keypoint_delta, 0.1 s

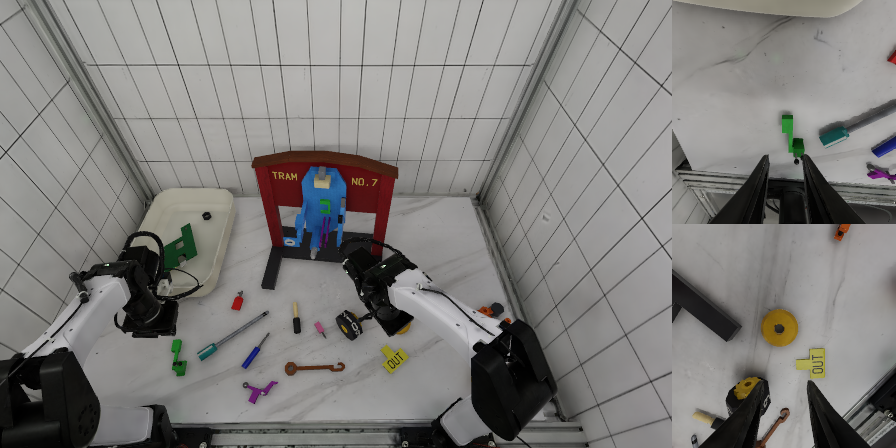R 129 773 362, 21 96 17, 56 2 -82, 43. L -402 794 336, -2 100 0, 100 2 9, 34. Camera 880, 0 76 64, 100 0 0

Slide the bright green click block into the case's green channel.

R520519524491505487473505466 L500500500505501500496500500
